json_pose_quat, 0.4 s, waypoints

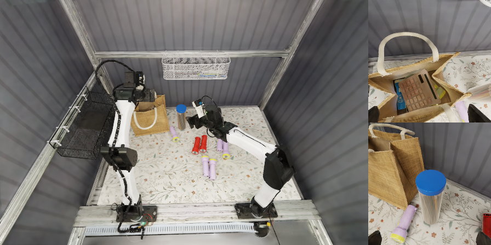R 448 -6 259, 76 51 -40, 56 -83 0, 90. L 534 270 342, 75 -5 -66, -7 -100 0, 91. Camera -120 57 903, 62 -1 -78, -2 -100 -1
{"right": {"position": [0.448, -0.006, 0.259], "rotation": [0.161, -0.800, -0.243, -0.524], "gripper": 0.090}, "left": {"position": [0.534, 0.270, 0.342], "rotation": [0.013, 0.911, -0.032, 0.411], "gripper": 0.091}}

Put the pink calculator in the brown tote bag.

{"done": true}
